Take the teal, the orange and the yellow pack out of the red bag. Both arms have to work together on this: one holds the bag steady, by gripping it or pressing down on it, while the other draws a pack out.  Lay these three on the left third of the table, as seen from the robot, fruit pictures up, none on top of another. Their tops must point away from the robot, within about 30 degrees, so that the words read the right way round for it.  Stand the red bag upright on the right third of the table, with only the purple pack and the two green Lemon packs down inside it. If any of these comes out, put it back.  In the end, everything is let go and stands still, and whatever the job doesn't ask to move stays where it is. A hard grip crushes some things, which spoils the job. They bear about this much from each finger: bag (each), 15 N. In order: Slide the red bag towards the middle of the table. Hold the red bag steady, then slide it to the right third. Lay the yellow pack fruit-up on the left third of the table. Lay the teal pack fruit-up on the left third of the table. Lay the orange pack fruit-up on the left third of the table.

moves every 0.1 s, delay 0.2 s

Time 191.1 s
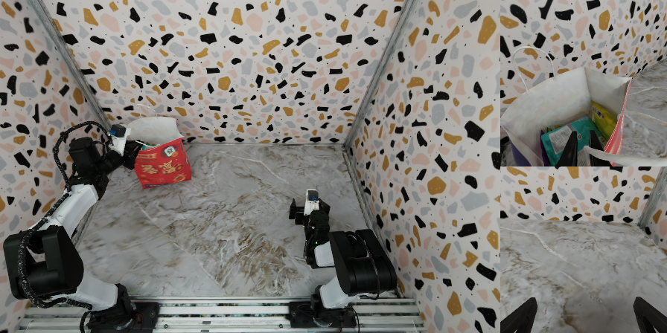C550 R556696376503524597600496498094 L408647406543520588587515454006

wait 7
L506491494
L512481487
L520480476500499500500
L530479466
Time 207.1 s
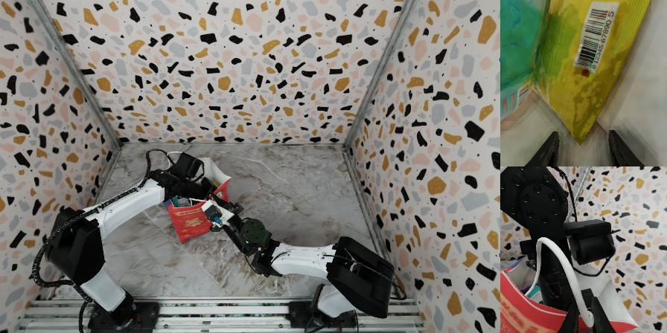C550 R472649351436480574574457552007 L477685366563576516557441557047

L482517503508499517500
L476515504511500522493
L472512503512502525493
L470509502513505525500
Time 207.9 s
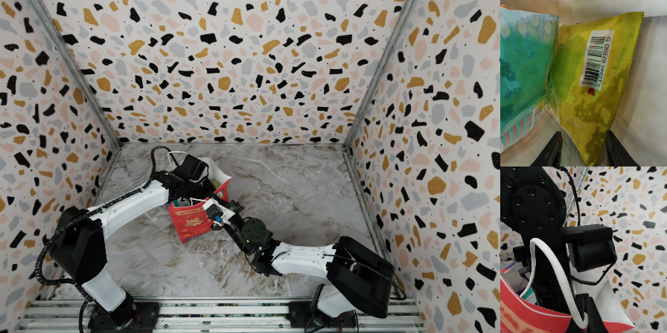C550 R472648352436480575574456551005 L473688369548584526570445546041

L470507500512510523495
L469508499510508523495
L468507499510508523495
L467507499510508523500
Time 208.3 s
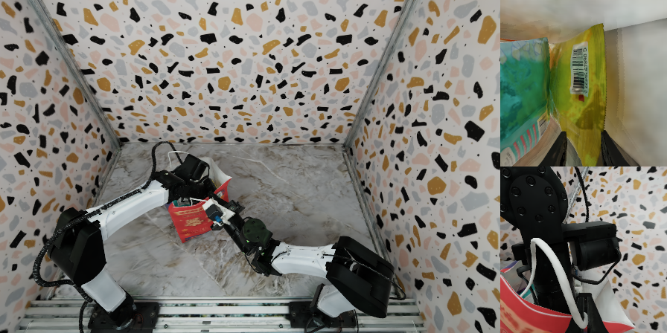C550 R472648352437480575574456551005 L472687371543585532580448530030

L468507498507505520500
L471508496504502517500
L473508495502499514500
L474508494500498512500
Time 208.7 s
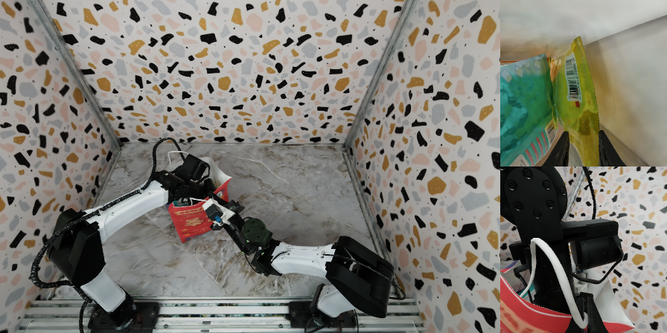C550 R472648352437480575574456551005 L470687372538585536587454519027

L475508494500497511500
L475508494499497511500
L477508494499497510500
L482508496499497508500
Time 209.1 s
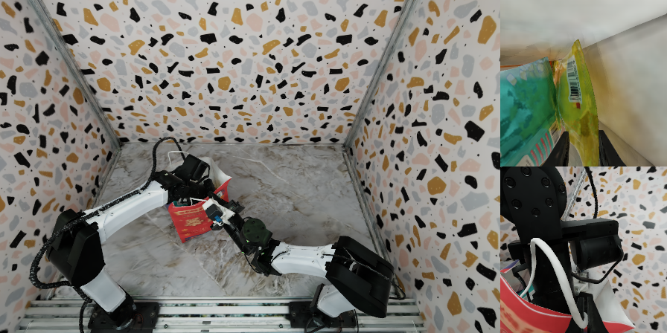C550 R472648352437480575574457551005 L467686372534586537589458517027

L488508497499497505500
L492507498498498503500
L495506498498499502500
L497506499
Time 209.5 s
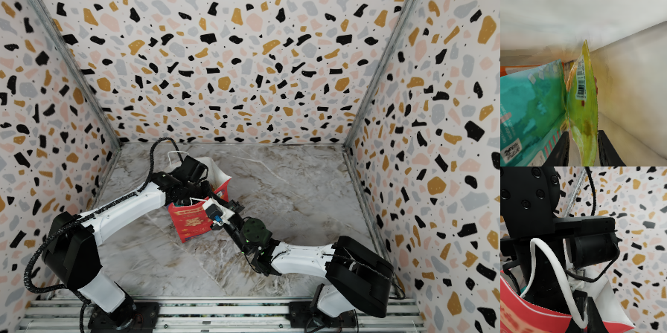C550 R472648352437480575574457551005 L465687371530587538590461518027

L498506499
L498505499
L498505499
L499504499
L499504499
L500504499
L500504499
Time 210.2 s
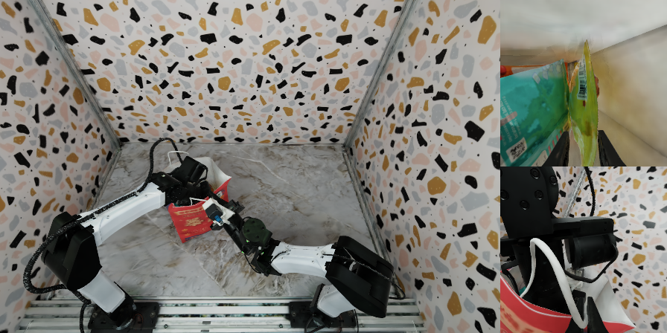C550 R472648352437480575574457551005 L464687371529588538591462519027

L500503499
L501503499
L501502499
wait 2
L502498500
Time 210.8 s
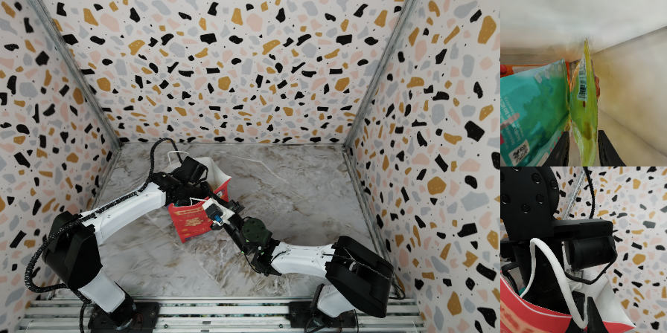C550 R472648352437480575574457552005 L463688371528589537591463519027

L502497501
L502497501
L503497501
L503497501501500499488
L503497501501500499488
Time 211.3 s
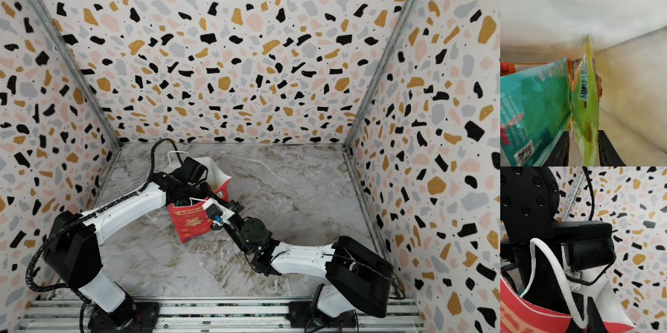C550 R472648352437480575574457552005 L463689370528589536591464519025

L502497501501500499493
L502497501
L502497501
L502497501
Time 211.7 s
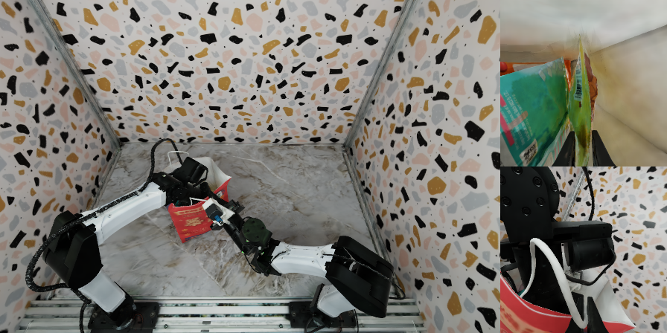C550 R472648352437480575574457552005 L463689370528589536591463519016

L502497501501500499494
L501497502501500499494
L501498501501500499495
L501498501
L501498501
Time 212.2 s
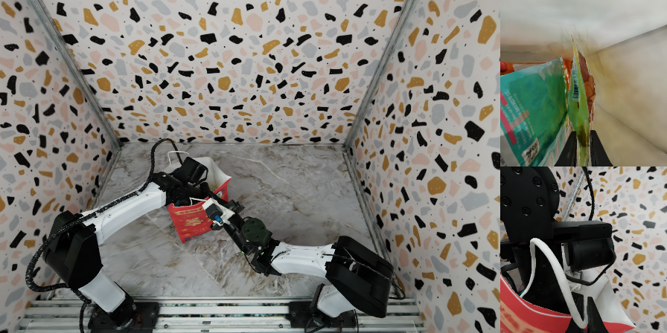C550 R472648352437480575574457552005 L463689370528589536591463519013

L501498501
L501498501
L501498501
L501498501
L501498501
L501498501
L501498501
L501498501
L501498500
L501498500
L501498500
L501498500
L501498500
L501498500
L500498501
L500498501
L500498500
L501498500
L500498500
L500498501
L500498501
L500498500
L500498500
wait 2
L499491500498493496500
L497484500496487492500
L495476499494478490500
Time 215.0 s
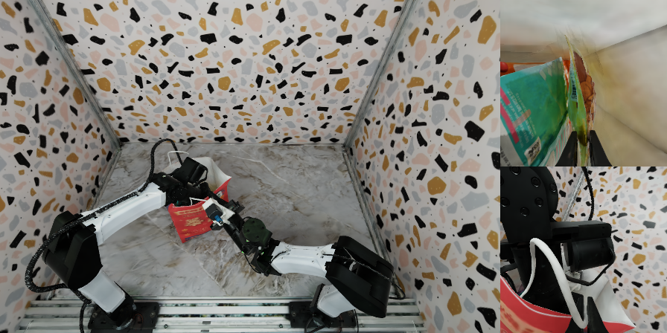C550 R472648352437480575574457552005 L463689370528589537590462521012

L493469500492471488500
L493461500491466490500
L493456501491463492500
R503502503 L492453501491462494500
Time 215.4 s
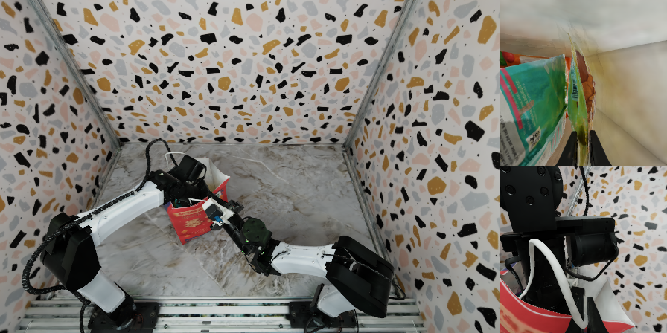C550 R471648351435479573573458553005 L462682369527590535580459544012

R503503503 L489458500491463497500
R502502502 L480467495490471499500
R501502501 L474471493490478501500
R501502501 L465466487497489496500
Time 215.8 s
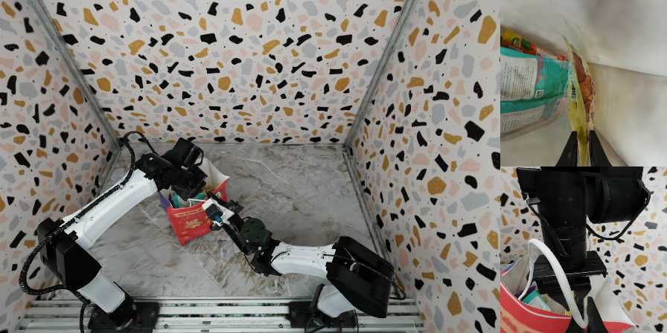C550 R472648351436480574574458553005 L460664369524589539558455568012

R501502500 L458457484506496491500
R501502501 L454450476513504486500
R501502501 L459441470518511483500
R501502501 L467439471520514484500
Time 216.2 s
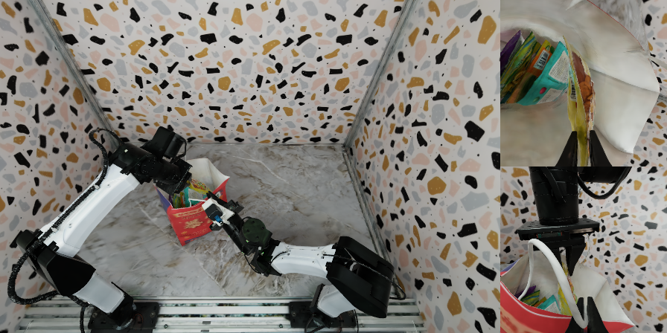C550 R472648351436480574574458553005 L445649363530584546547445569012

L473442473520516486500
R501502500 L476449472516515488500
L475450469513513489500
L466457466511504492500
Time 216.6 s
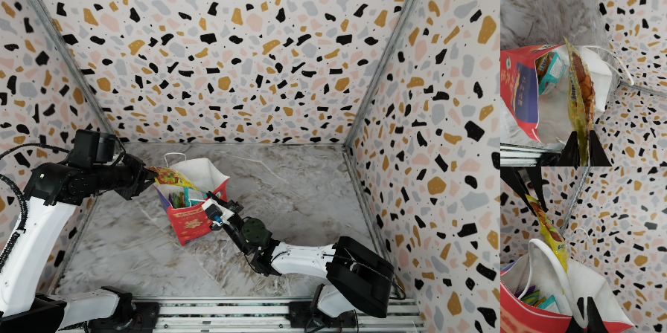C550 R472648351436480574574458553005 L432633355543569558541428556012

L458468463508495494500
L454488472505487496500
L454500485503483497500
L455514506503479498500
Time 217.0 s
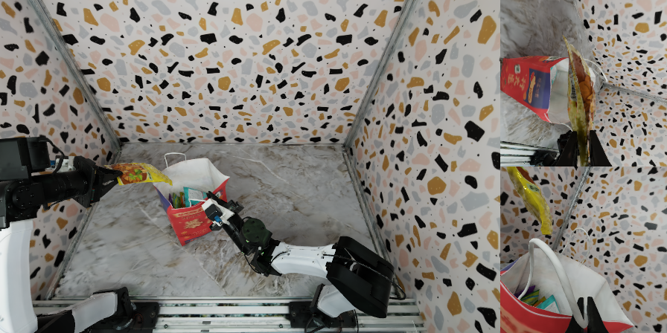C550 R472648351436480574574457553005 L412621343536559572526419553012

L452524522502475498500
L447527533504471499500
L439522539506466502500
L436521543509466504500
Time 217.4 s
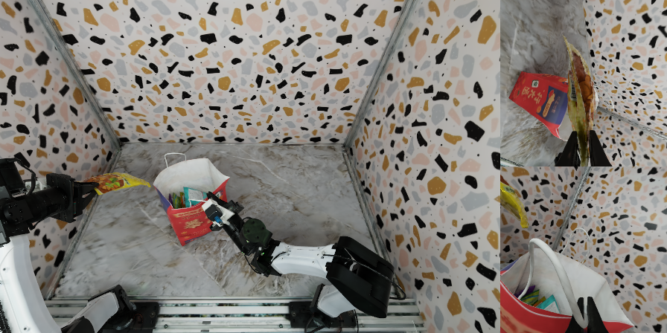C550 R472648351436479574574457553005 L400633344519561577508421561012

L437522545511467505500
L443527547512471505500
L448528548514475506500
L457531551516481507500
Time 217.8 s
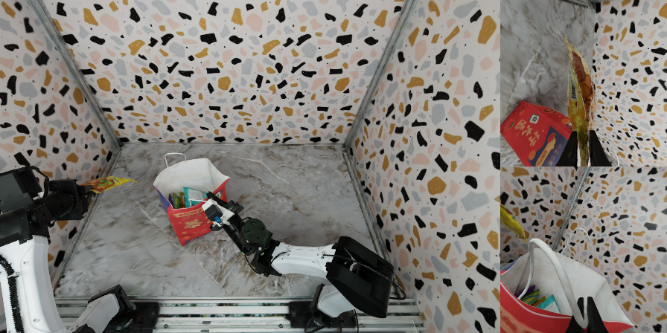C550 R472648351436479574574457552005 L385649353495562578490422561012

L462533553518485508500
L465536556518488508500
L467536557519490508500
L468533558521491509500
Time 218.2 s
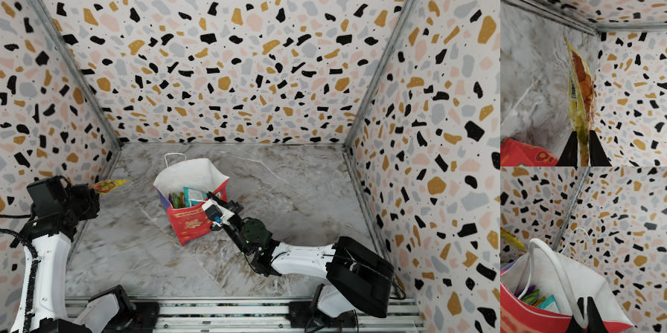C550 R472648351436479574574457552005 L378668363485559579485419557012

L470531557522492509500
L471528557523492510500
L471526557523492510500
L477503544522494510500
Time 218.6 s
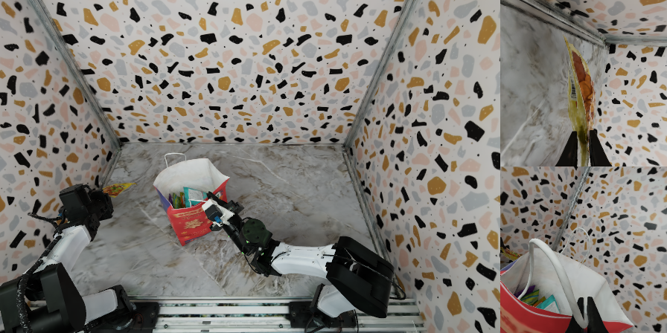C550 R472648351436479574574457552005 L371692376479555581482417552012

L483482530520495509500
L489466518518497508500
L492473513513497506500
L495483509508498504500
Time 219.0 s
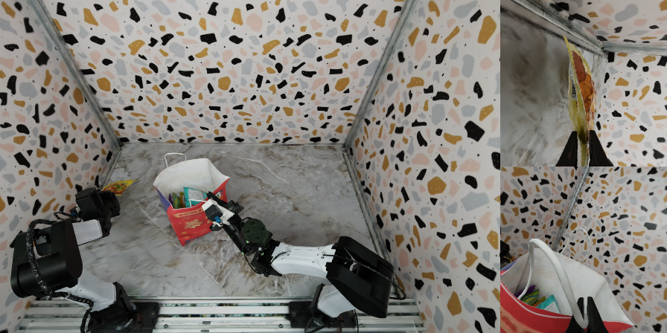C550 R472648351436479574574457552005 L367697385473545585485411542012

L496487507506498504500
L497490506505499503500
L497493505504499502500
L498497503
